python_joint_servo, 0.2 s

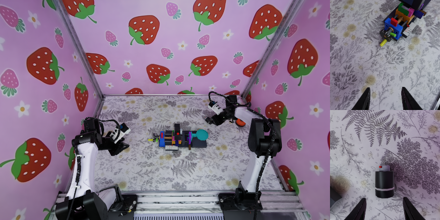R joints -1 116 83 -33 -19 -37, 471 -266 63, 39 32 -87, 63 -78 0, 53. L joints 17 64 55 -63 38 63, 239 270 185, 41 -53 -75, -79 -61 0, 44. Camera -123 66 883, 64 0 -77, -1 -100 0
right.servo_j([-0.026, 2.031, 1.456, -0.581, -0.334, -0.643])
right.gripper.move(0.053)
left.servo_j([0.299, 1.112, 0.952, -1.099, 0.664, 1.104])
left.gripper.move(0.044)

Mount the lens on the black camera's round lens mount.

right.servo_j([-0.005, 2.068, 1.487, -0.578, -0.308, -0.629])
right.gripper.move(0.054)
left.gripper.move(0.045)
